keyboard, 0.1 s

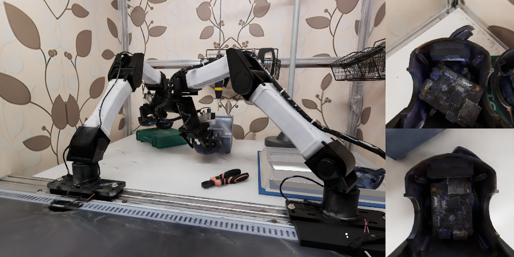R 29 223 842, 30 91 28, 71 -2 -70, 76. L -213 176 1160, -39 76 52, 82 3 58, 76. Camera 287, 0 18 98, 100 0 0

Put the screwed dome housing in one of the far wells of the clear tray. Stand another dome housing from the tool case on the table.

R> x15 L> x14
